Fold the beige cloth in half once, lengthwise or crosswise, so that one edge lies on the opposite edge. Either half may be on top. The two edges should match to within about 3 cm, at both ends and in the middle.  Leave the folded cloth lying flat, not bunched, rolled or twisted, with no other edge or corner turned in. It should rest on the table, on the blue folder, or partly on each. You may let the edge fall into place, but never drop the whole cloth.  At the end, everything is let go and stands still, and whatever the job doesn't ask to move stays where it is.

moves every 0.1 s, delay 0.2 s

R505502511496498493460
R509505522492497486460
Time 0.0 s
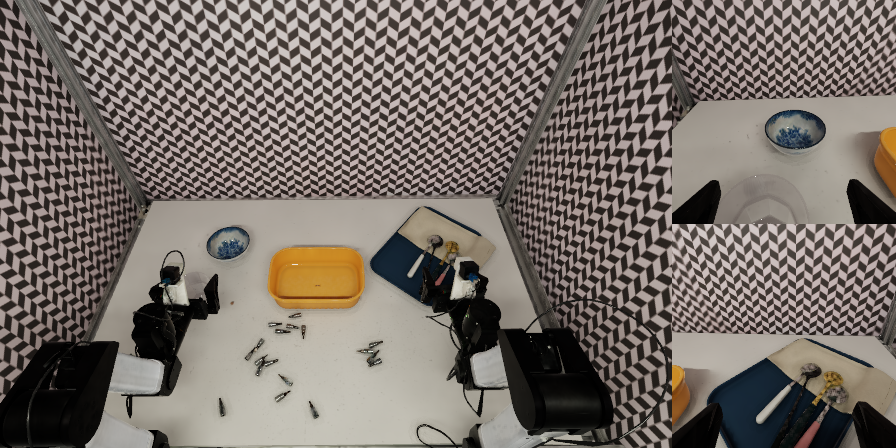C550 R562686372488509599599502512093 L416689368505515599600500495093

R513506533489495480460
R513507535487494477470
R512515533484492475479
R511523531481492475494
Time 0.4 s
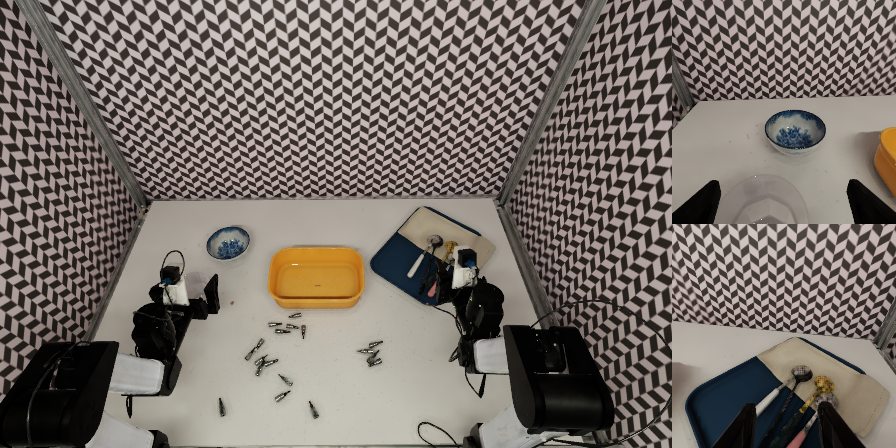C550 R565685380488516598599492513037 L416689368505515599600500495093

R511529530480492474500
R512530529479492474500
R513529528480492474500
R514528528481493475500
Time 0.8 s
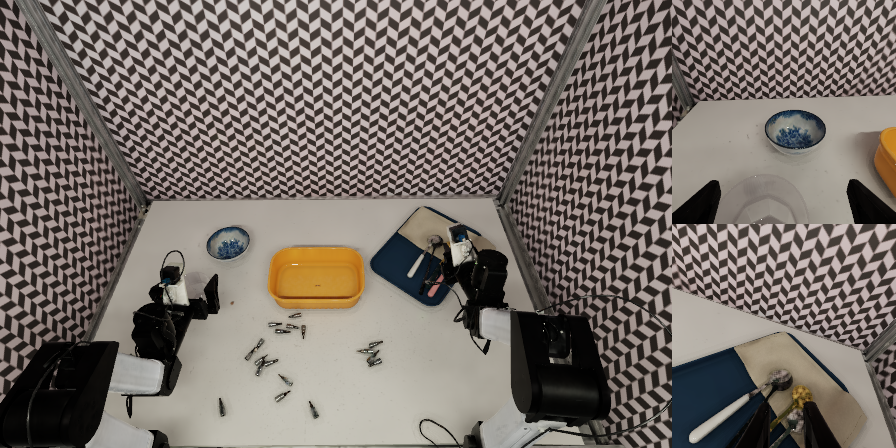C550 R569688393489533594592468522024 L416689368505515599600500495093

R515528528481493475500
R517530528481494474500
R519529528481494474500
R520530527482495473500
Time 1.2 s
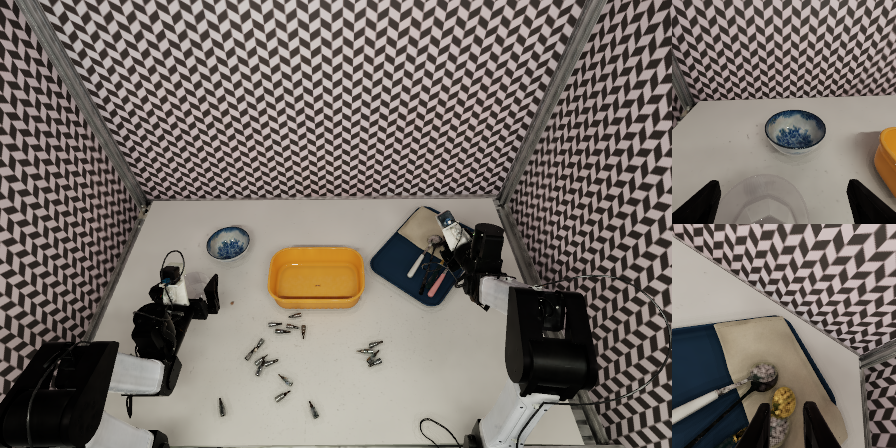C550 R573693404492549587580451535024 L416689368505515599600500495093

R519529524482495475500
R517528520484496477500
R515525516485496481500
R510519508489497486500
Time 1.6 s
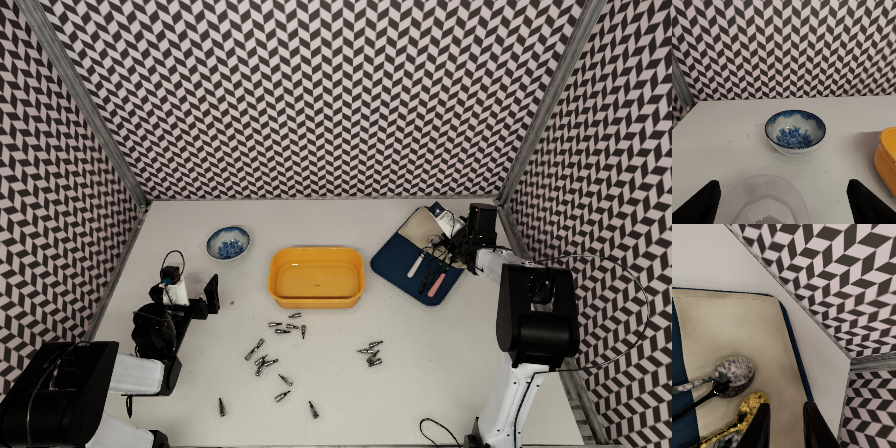C550 R578699413500560580567441545024 L416689368505515599600500495093

R508516506491497489500
R506514506492498490500
R505512510493498491500
R505511509494498492500
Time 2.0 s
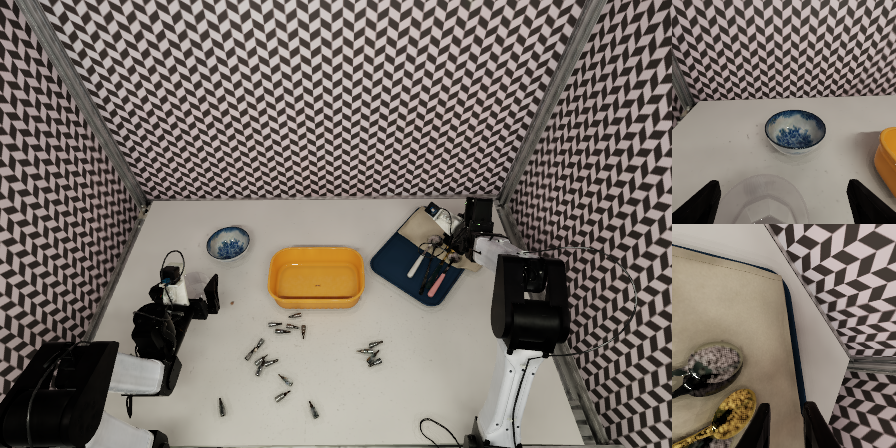C550 R581703417506567574557437552024 L416689368505515599600500495093

R503511507494498492500
R503511507494498493500
R503511508494498493500
R502511507495499494500
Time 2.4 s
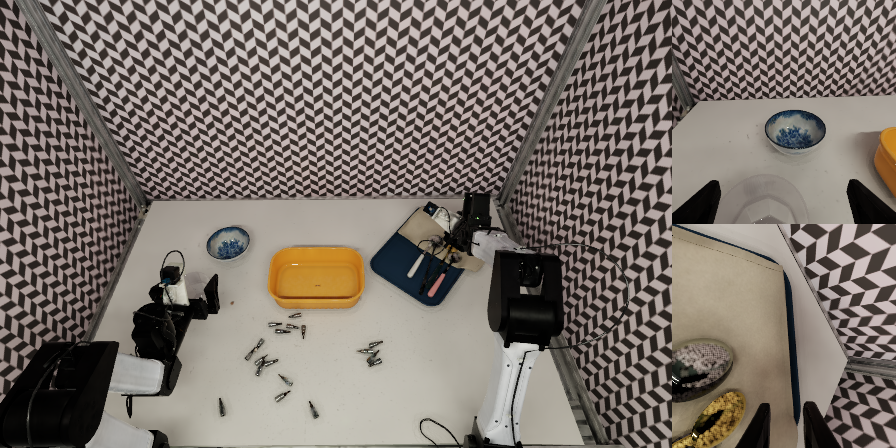C550 R583705420510569572552435556024 L416689368505515599600500495093

R501510504496499495500
R500509502497499497500
R500507501497499498500
R500505502
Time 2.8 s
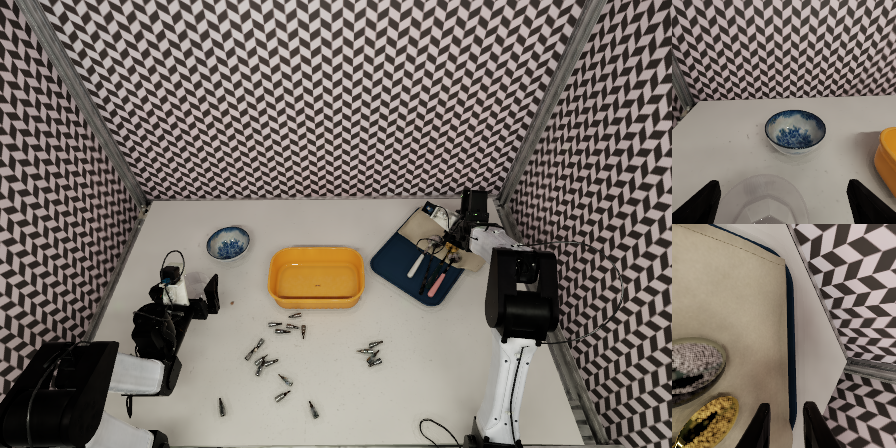C550 R584706421512571570548434558024 L416689368505515599600500495093

R499505502
R499505503
R499505501
R499504500
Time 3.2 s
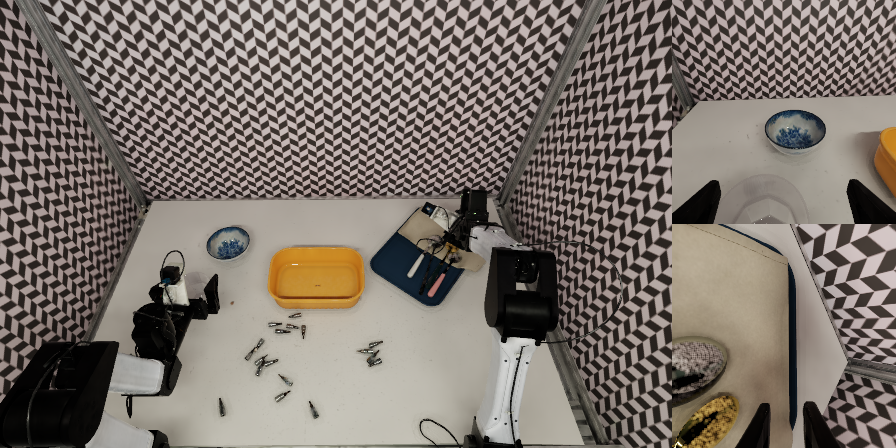C550 R584707421513571569547434559024 L416689368505515599600500495093

hold
hold
hold
hold
